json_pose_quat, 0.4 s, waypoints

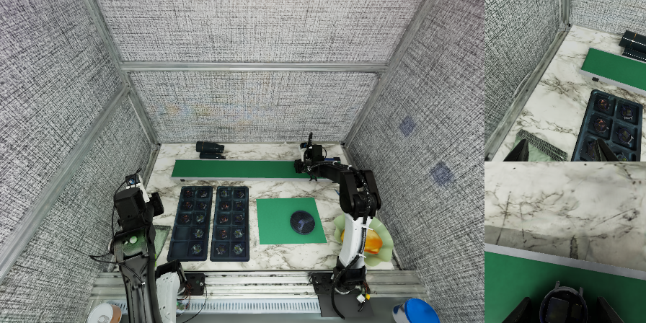R 547 -252 45, 67 10 -74, 15 -99 1, 52. L 220 393 267, 78 32 -54, 38 -93 0, 52. Camera -131 69 885, 64 -1 -77, -1 -100 1
{"right": {"position": [0.547, -0.252, 0.045], "rotation": [0.024, -0.929, -0.073, -0.361], "gripper": 0.052}, "left": {"position": [0.220, 0.393, 0.267], "rotation": [0.093, -0.862, -0.168, -0.469], "gripper": 0.052}}

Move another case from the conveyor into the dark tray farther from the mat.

{"right": {"position": [0.547, -0.253, 0.046], "rotation": [0.028, -0.929, -0.071, -0.361], "gripper": 0.026}}
